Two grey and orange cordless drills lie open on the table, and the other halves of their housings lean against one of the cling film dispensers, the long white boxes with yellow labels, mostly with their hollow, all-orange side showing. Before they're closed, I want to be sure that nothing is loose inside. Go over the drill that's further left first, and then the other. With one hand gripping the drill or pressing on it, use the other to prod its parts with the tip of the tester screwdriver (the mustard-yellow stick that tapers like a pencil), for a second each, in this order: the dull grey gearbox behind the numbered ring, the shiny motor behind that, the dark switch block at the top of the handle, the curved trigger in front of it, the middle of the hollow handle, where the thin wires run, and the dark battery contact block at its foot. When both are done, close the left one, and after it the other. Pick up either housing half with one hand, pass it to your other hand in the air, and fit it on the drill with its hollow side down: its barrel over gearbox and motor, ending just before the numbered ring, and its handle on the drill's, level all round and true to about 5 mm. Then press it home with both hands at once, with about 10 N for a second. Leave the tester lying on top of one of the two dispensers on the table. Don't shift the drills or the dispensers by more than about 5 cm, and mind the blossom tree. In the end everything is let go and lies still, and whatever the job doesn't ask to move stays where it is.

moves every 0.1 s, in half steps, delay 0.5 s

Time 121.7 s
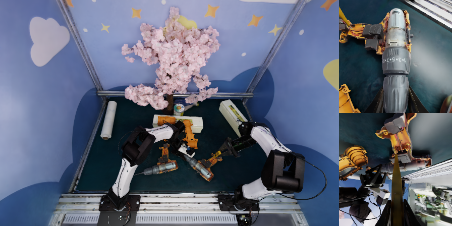C550 R566689334428568488529514405017 L528716340557571458433509426036

R500498496
hold
hold
hold
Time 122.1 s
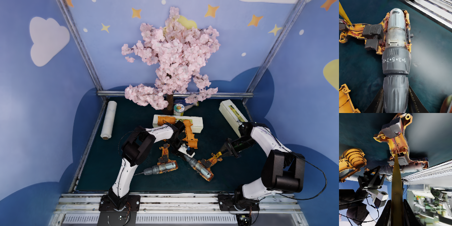C550 R567690334429570487530513406017 L528716340557571458433509426036

hold
hold
R501506503
R505512504
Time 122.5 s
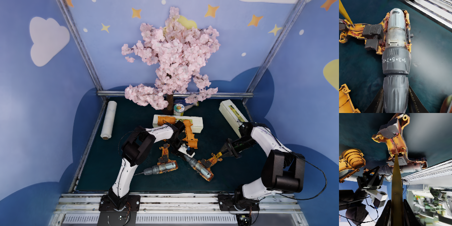C550 R568690333430570486531512406017 L528716340557571458433509426036

R505514504
R505516504
R505516504503500497490
R507518505504498495490
R508516507
R508516507502498494490
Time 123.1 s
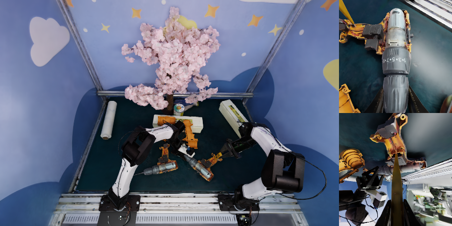C550 R568690333429569486531512405017 L528716340557571458433510426036

R509518506502498494490
R509518506502498494490
R509520506502498494490
R509522504500498494490
